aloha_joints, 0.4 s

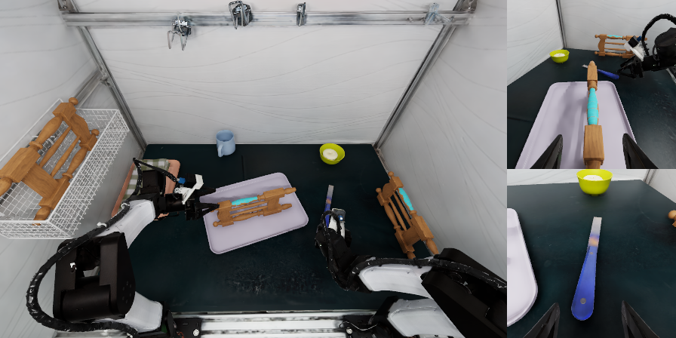R joints 39 82 15 26 45 29, 294 -218 53, 87 -21 -46, -21 -98 3, 57. L joints 6 91 53 -20 75 57, 334 179 183, 25 -94 -21, -97 -25 0, 57. Camera -58 59 795, 64 -1 -77, -2 -100 0
[0.102, 1.587, 0.929, -0.349, 1.309, 0.988, 0.61, 0.674, 1.427, 0.270, 0.458, 0.782, 0.500, 0.61]

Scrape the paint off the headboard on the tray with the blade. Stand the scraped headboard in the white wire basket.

[0.102, 1.587, 0.929, -0.349, 1.309, 0.989, 0.62, 0.677, 1.451, 0.266, 0.528, 0.825, 0.505, 0.62]
